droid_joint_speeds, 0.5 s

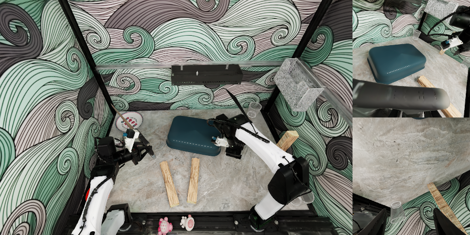R joints 25 95 87 -87 23 -37, 272 -244 187, 11 -40 -91, 88 -39 28, 66. L joints 7 51 38 -16 58 8, 264 190 248, 56 -79 -25, -74 -61 28, 27. Camera -141 35 897, 67 3 -74, 1 -100 -3

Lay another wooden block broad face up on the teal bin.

[0.35, -0.04, -0.13, 0.16, -0.13, 0.59, 0.30, 0.00, 0.00, 0.00, 0.00, 0.00, 0.00, 1.00]
